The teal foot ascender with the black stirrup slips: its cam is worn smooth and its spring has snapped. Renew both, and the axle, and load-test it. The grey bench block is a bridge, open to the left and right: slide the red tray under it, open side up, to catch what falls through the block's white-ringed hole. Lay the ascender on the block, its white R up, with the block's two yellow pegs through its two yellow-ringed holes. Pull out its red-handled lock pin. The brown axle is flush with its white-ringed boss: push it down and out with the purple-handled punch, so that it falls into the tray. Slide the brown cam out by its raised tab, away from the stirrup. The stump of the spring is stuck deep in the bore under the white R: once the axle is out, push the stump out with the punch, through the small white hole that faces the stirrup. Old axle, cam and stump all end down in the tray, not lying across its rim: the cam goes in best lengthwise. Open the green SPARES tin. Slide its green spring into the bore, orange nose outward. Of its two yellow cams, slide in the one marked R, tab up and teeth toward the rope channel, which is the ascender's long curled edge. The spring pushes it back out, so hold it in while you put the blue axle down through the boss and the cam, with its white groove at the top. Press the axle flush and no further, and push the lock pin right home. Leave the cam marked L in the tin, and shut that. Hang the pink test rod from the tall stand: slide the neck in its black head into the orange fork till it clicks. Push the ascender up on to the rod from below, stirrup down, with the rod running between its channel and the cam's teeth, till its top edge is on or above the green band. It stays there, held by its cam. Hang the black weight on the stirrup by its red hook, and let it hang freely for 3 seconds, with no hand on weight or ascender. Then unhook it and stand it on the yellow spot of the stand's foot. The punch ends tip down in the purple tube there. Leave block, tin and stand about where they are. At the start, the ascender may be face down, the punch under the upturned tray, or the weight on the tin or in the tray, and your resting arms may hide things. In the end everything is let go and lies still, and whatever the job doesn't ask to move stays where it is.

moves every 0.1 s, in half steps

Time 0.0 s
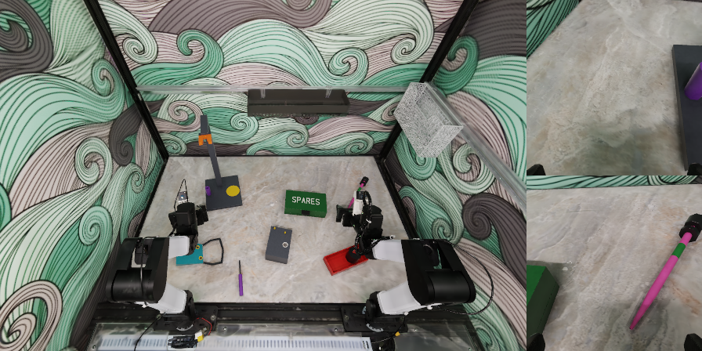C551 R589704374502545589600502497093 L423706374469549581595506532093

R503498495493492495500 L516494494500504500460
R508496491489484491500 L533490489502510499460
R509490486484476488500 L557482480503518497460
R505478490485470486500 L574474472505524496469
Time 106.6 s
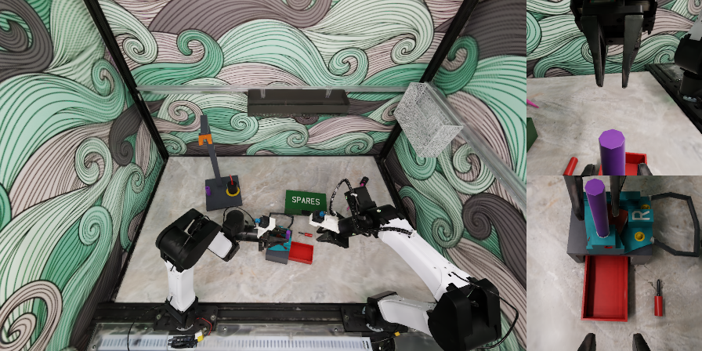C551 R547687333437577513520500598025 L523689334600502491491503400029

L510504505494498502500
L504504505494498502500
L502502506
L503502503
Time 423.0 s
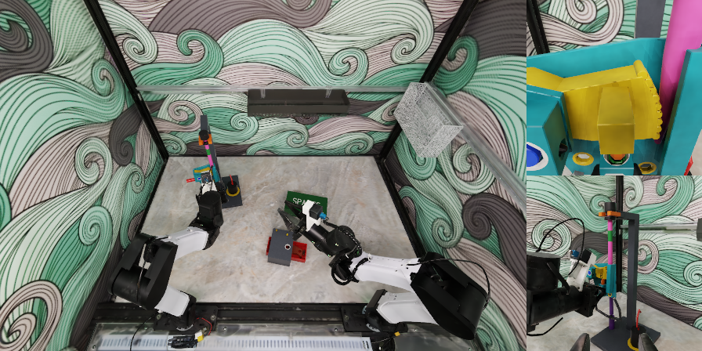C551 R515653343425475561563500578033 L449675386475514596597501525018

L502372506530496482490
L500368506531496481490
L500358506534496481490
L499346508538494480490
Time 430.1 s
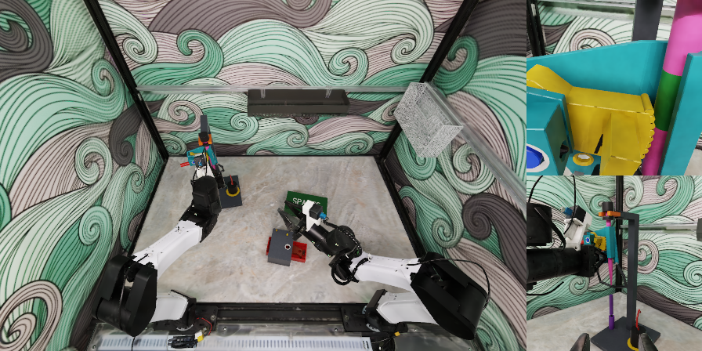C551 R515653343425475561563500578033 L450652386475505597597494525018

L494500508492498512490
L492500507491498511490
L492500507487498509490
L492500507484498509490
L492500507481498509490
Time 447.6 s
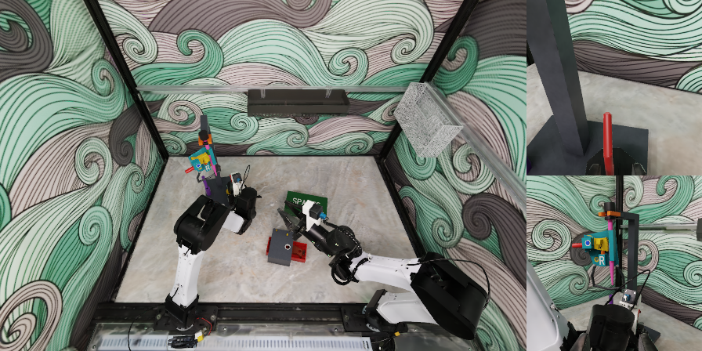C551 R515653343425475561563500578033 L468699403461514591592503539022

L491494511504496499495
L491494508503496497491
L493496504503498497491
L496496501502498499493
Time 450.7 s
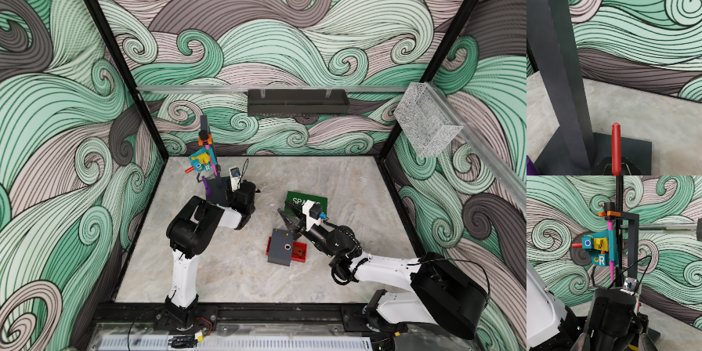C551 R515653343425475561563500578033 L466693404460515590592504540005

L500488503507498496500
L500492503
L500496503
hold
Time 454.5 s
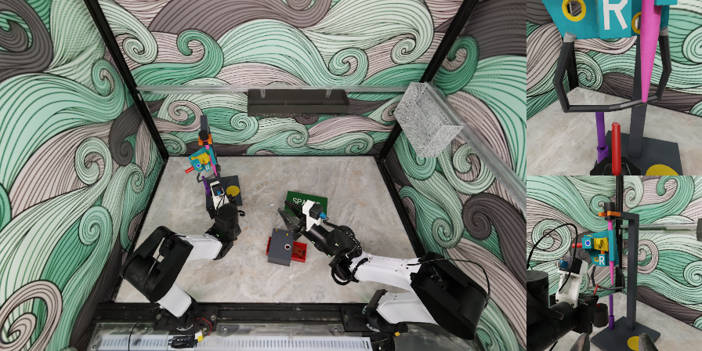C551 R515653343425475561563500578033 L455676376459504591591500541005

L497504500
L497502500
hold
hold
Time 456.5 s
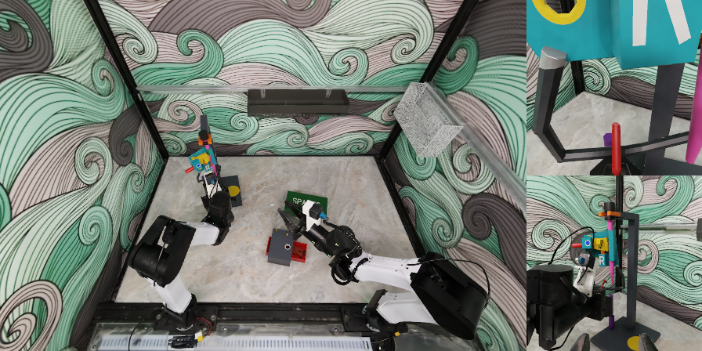C551 R515653343425475561563500578033 L447677388455505589589502545005

L514486517503506497500
L513490515
L512498516
L509500516504504499500
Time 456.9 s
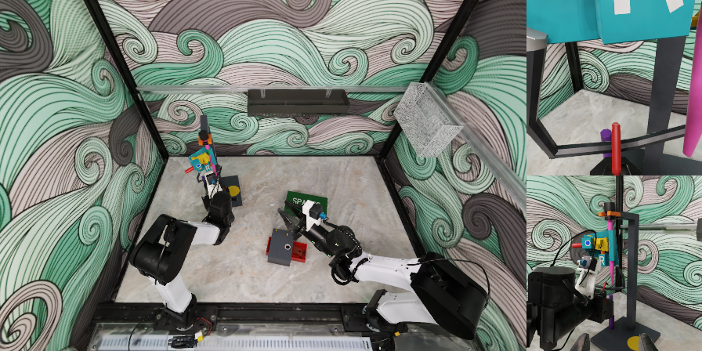C551 R515653343425475561563500578033 L447680388456506589590503544005

L509500516506504498500
L508494515509502495500
L508484512512502495500
L506486510509502495500
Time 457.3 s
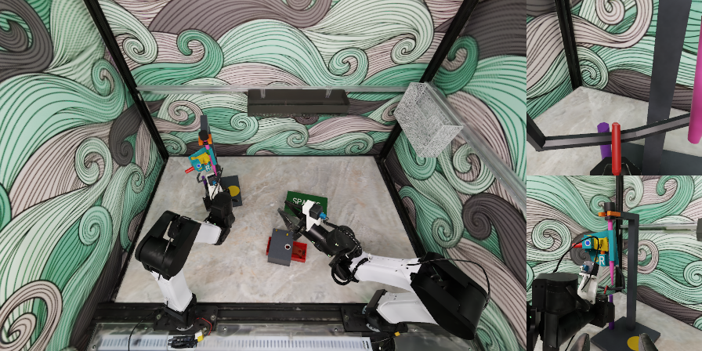C551 R515653343425475561563500578033 L447682389456506589590503544005

L506492510507502496500
L506496510507502496500
L504500510506502498500
L505504509
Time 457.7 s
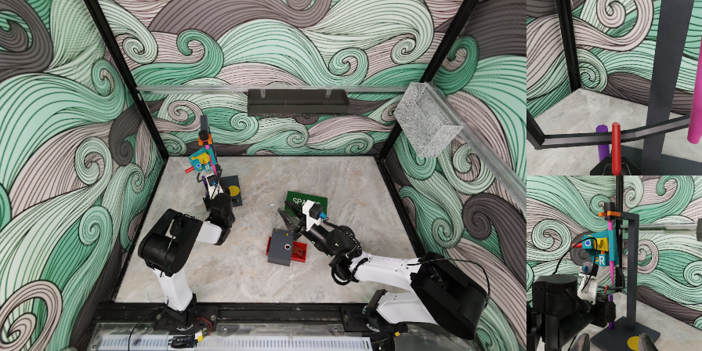C551 R515653343425475561563500578033 L447682390456504590590501544005

L505504509
L505504506
L505504506
L505504506
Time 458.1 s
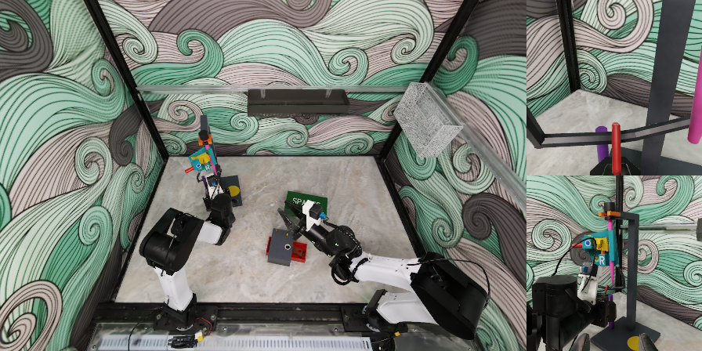C551 R515653343425475561563500578033 L447682390456503590590500544005

L505504506
L505504506
L505504506
L505504506
L504504505
L504504505
L505504503
L505504503
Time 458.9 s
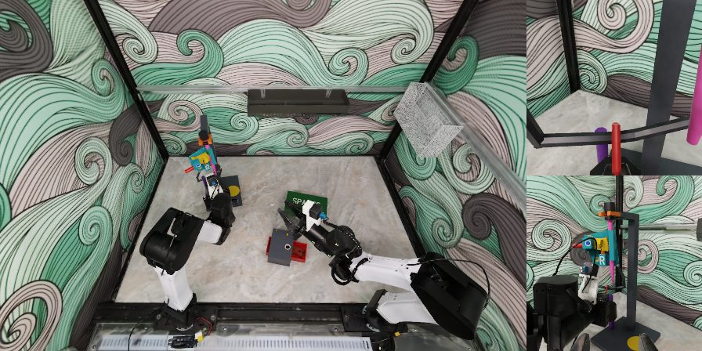C551 R515653343425475561563500578033 L447682390455503589589500545005

L504504502
L504504502
L503504500
L503504500
L503504500
L503504500
L503504500
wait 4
L500502500498502501517
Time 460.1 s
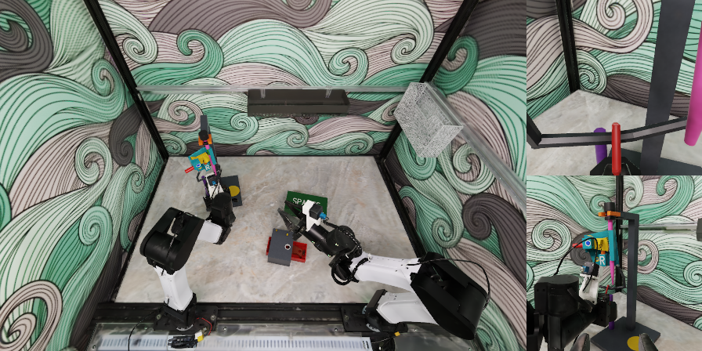C551 R515653343425475561563500578033 L448682391456503590590500544008

L500502500498502501517
L497504497497500500511
L493508492
L492510491
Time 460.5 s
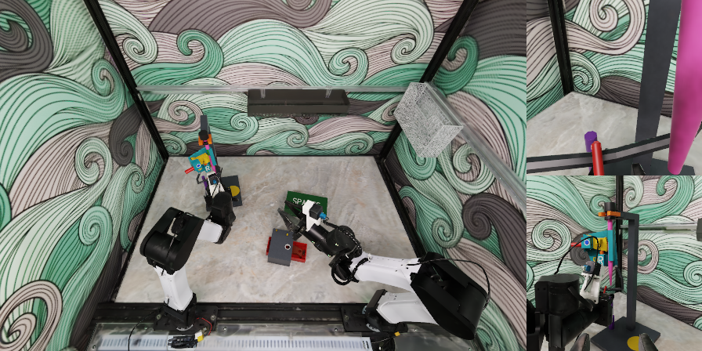C551 R515653343425475561563500578033 L449681392458503591591499542021

L492508491
L497508481
L505508472
L510508460
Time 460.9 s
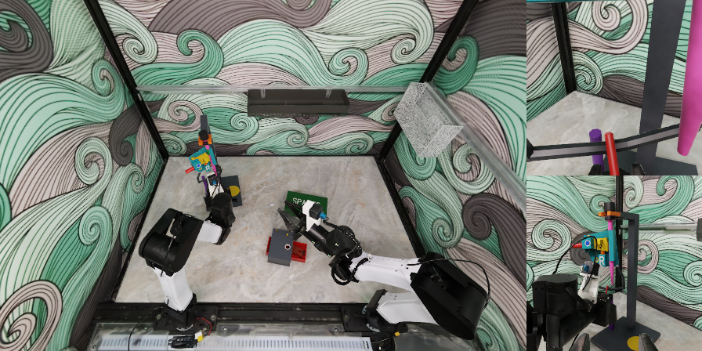C551 R515653343425475561563500578033 L449681390458503591591500542021

L517508456
L513508460
L507506465
L502506469
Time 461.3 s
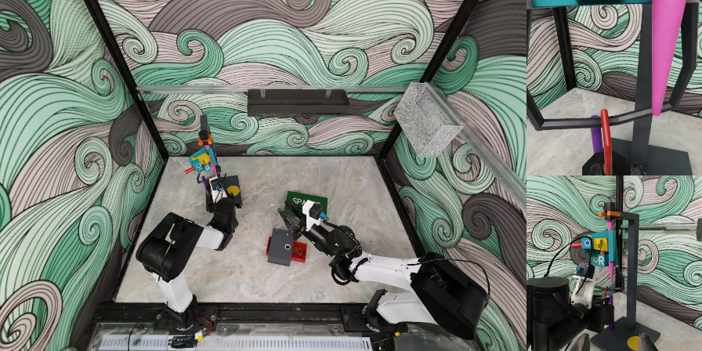C551 R515653343425475561563500578033 L452681385458503591591500542021

L502508472
L503508473
L502508477
L503506476
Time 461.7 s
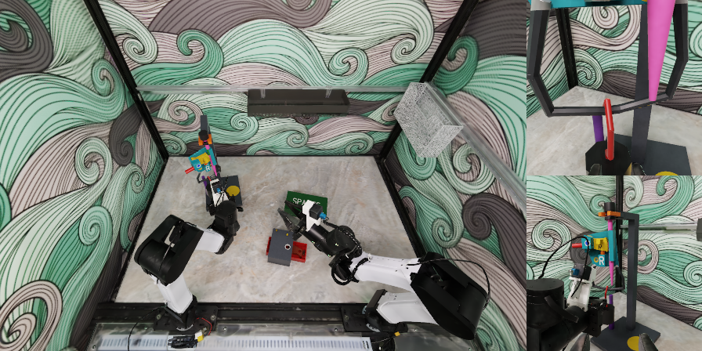C551 R515653343425475561563500578033 L453681382458504591591501542021

L503506476
L501508480
L498508486
L496510490
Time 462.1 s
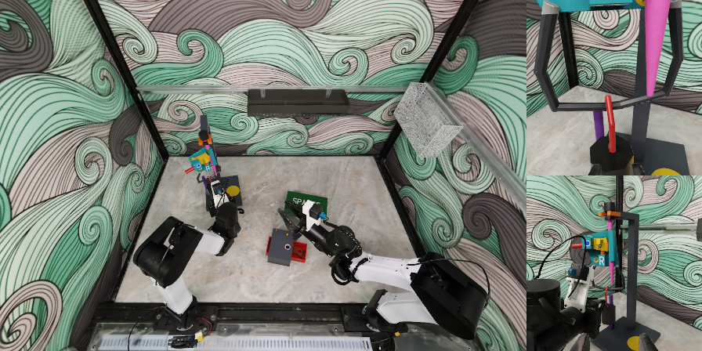C551 R515653343425475561563500578033 L454681380458503590591500542021

L496510490
L498510491
L498510491
L498506494
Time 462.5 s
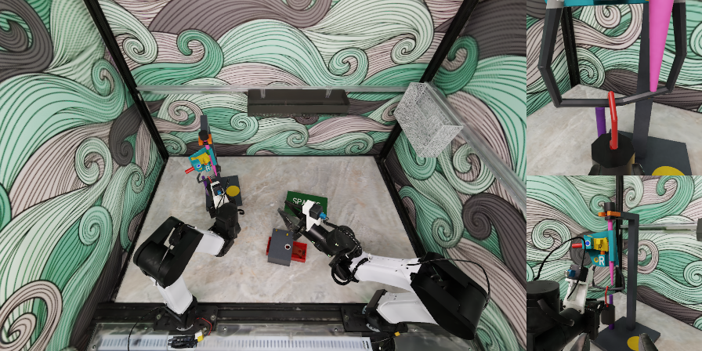C551 R515653343425475561563500578033 L453681380457504590590500543021

L499504496
hold
hold
hold
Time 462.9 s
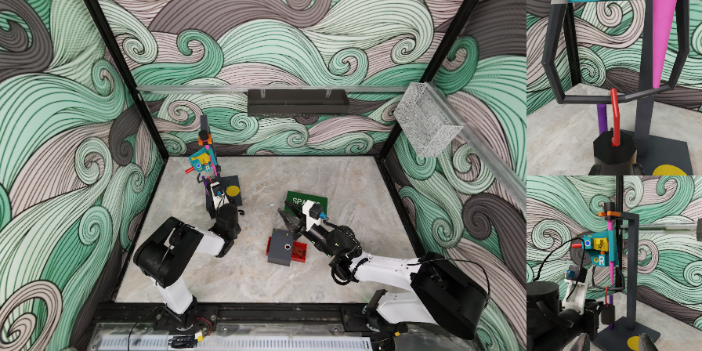C551 R515653343425475561563500578033 L453682379456504590590500544021

hold
hold
hold
hold
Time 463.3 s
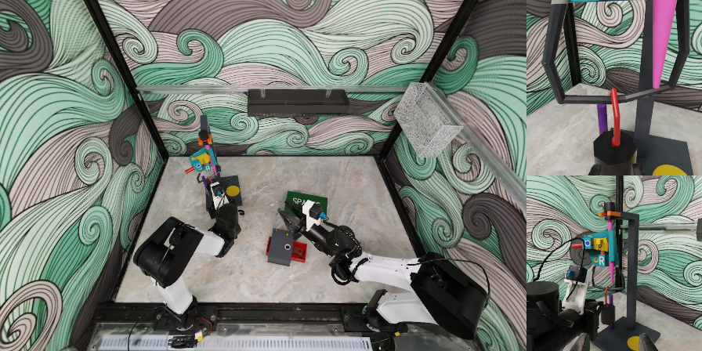C551 R515653343425475561563500578033 L453682379456504590590500544021

hold
hold
hold
hold
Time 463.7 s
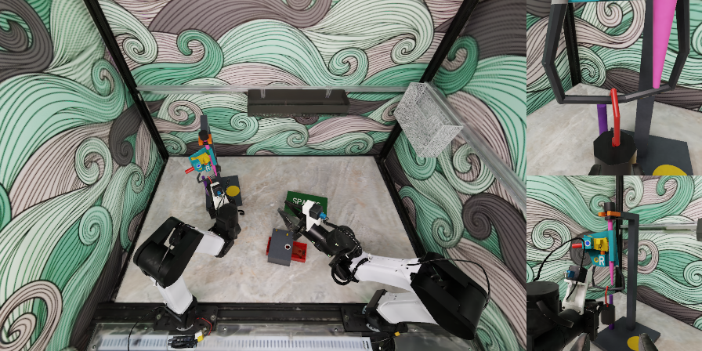C551 R515653343425475561563500578033 L453682379456504590590500544021

hold
hold
hold
hold
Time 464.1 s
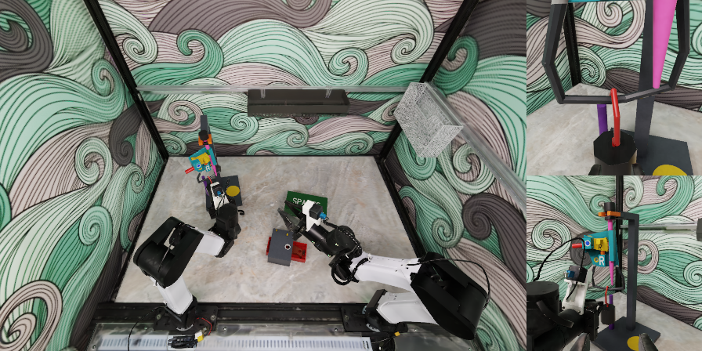C551 R515653343425475561563500578033 L453682379456504590590500544021

hold
hold
hold
hold
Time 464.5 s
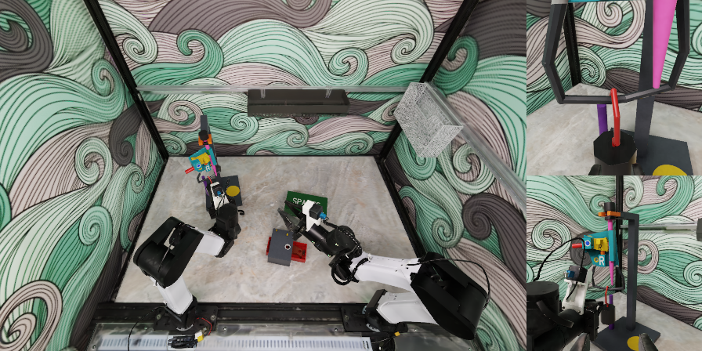C551 R515653343425475561563500578033 L453682379456504590590500544021

hold
hold
hold
hold
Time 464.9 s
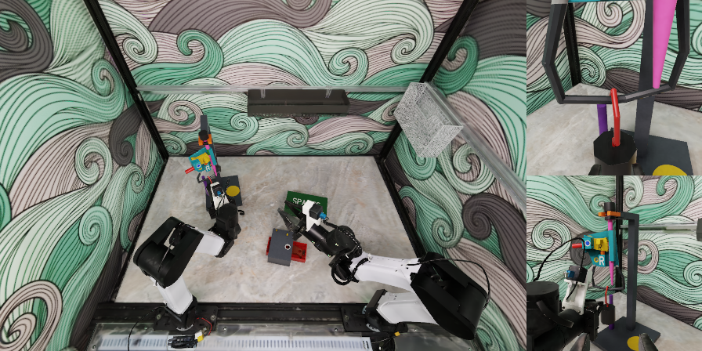C551 R515653343425475561563500578033 L453682379456504590590500544021

hold
hold
hold
hold
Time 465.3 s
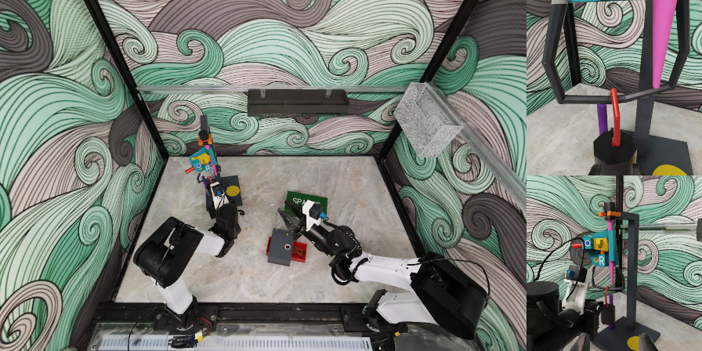C551 R515653343425475561563500578033 L453682379456504590590500544021

hold
hold
hold
hold
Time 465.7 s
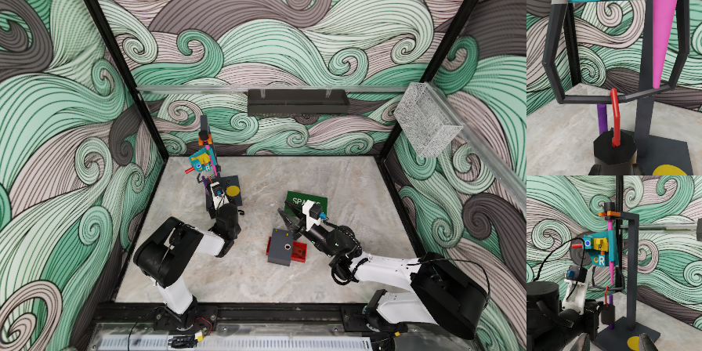C551 R515653343425475561563500578033 L453682379456504590590500544021

hold
hold
hold
hold
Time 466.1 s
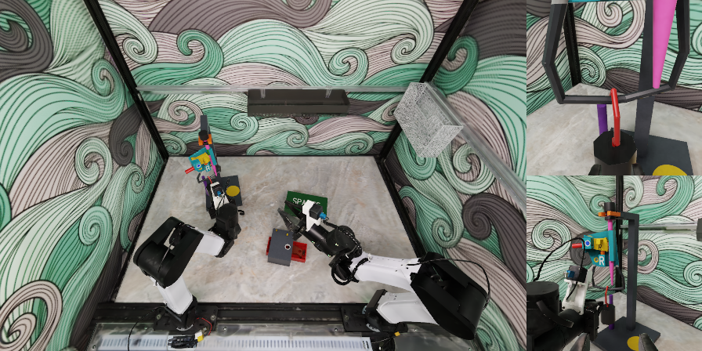C551 R515653343425475561563500578033 L453682379456504590590500544021

hold
hold
L494500511499498498500
L487498522495494497500
L482496534493490495500
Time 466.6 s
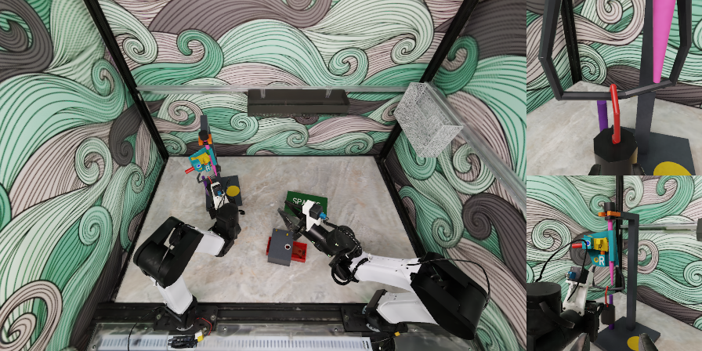C551 R515653343425475561563500578033 L453683380456506589590501544021

L483490541495490494500
L483490536498492494500
L487500530497494497500
L487504527
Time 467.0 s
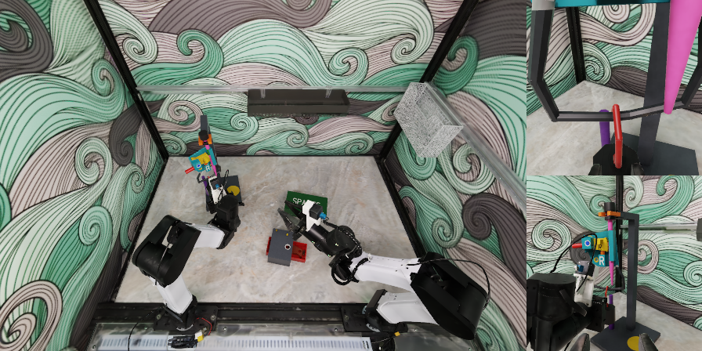C551 R515653343425475561563500578033 L451681384452508588588500548021

L488504529
L490506528
L491506529
L491504529
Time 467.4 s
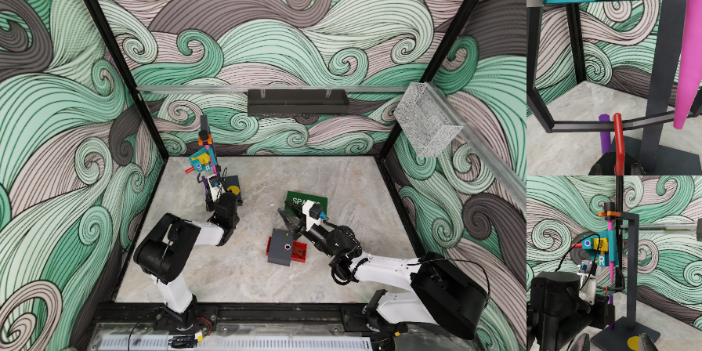C551 R515653343425475561563500578033 L449681387452508587588500548021

L492502528
L494502521
L498502515
L499504514
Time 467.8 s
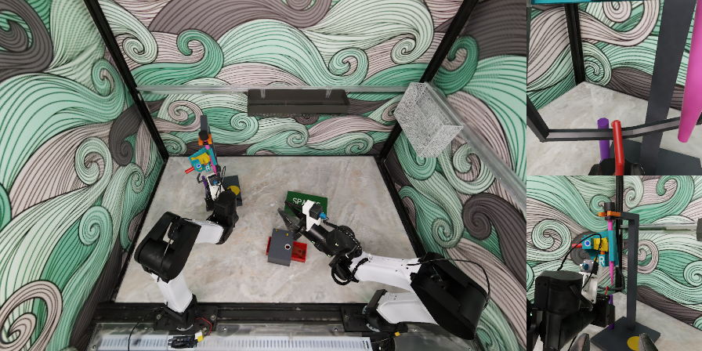C551 R515653343425475561563500578033 L449681388452509587588499548021

L499504514
L496504514498500501495
L496502511498500501495
L498498507500500500491
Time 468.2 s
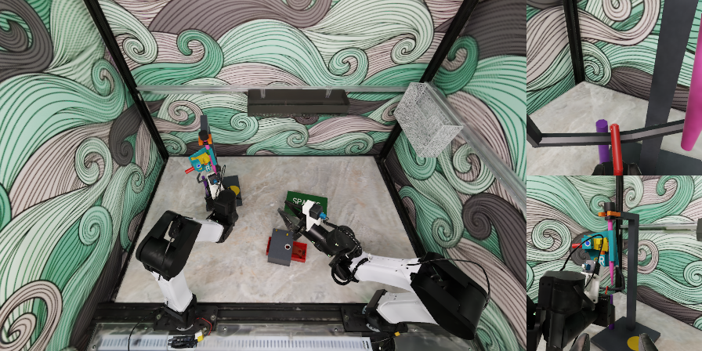C551 R515653343425475561563500578033 L448682389452509587588499548016

L501498504500500500492
L501500502498500501493
L500502500498500501495
L500502500498500501495
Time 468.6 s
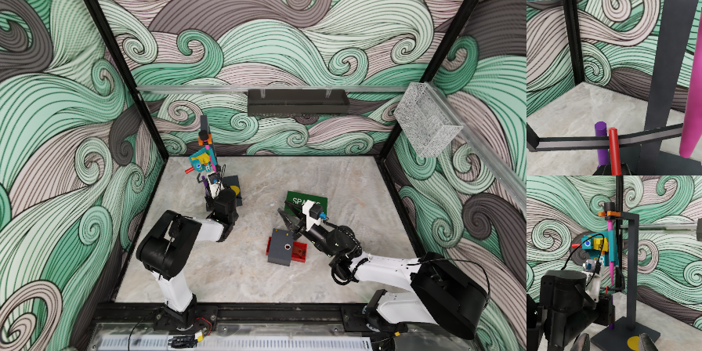C551 R515653343425475561563500578033 L448682390452509587588499548005

L500502500498500501495
L500502500498500501495
L500502500498500501495
L500502500498500501506
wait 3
L502492499
L500484500
L500472497
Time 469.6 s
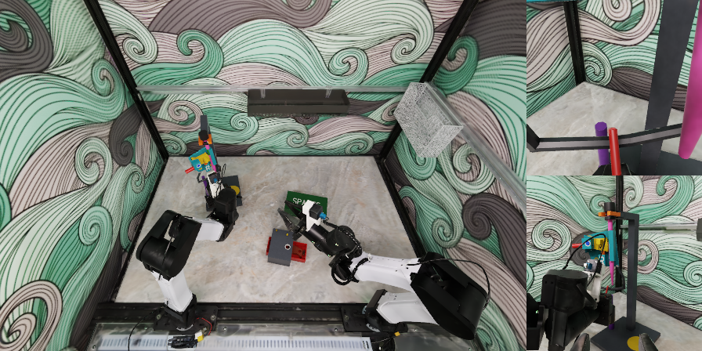C551 R515653343425475561563500578033 L448682390451509587587501549005

L500460497
L500454497
L500450497507500496500
L502450499512500495500
